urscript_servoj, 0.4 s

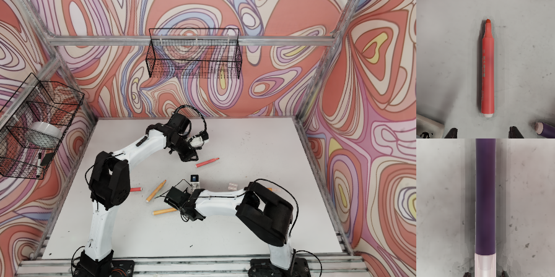R joints 62 109 64 -31 27 58, 242 -9 17, 50 -2 -87, 0 -100 2, 24. L joints -29 127 108 -47 18 35, 433 2 88, 18 -45 -87, -92 -38 1, 37. Camera -120 -54 878, 63 -1 -77, -1 -100 0
servoj([1.0840, 1.9083, 1.1094, -0.5349, 0.4651, 1.0185]) # right
rq_move(190) # right
servoj([-0.5146, 2.2219, 1.8882, -0.8270, 0.3075, 0.6043]) # left
rq_move(153) # left

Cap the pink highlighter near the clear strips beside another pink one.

servoj([1.0814, 1.8829, 1.1434, -0.5953, 0.4622, 1.0163]) # right
rq_move(192) # right
rq_move(150) # left
